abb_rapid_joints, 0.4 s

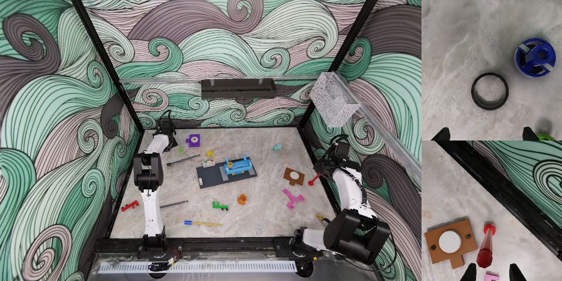R joints -24 77 63 -47 11 19, 286 -468 172, 36 -36 -86, -72 -70 -1, 30. L joints 0 131 106 -40 -17 -31, 539 351 63, 40 29 -87, 57 -82 -1, 66. Camera -114 61 905, 64 1 -77, -1 -100 -2
T_ROB_R: MoveAbsJ [-23.9,77.1,63.1,-47.4,10.8,19.5], vmax, fine, tool0;
T_ROB_R: g_MoveTo 29.6;
T_ROB_L: MoveAbsJ [0.1,131.1,106.3,-40.4,-17.3,-30.6], vmax, fine, tool0;
T_ROB_L: g_MoveTo 65.9;

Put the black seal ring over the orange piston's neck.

T_ROB_R: g_MoveTo 29.9;
T_ROB_L: MoveAbsJ [0.4,132.6,107.0,-39.1,-17.2,-30.4], vmax, fine, tool0;
T_ROB_L: g_MoveTo 66.0;
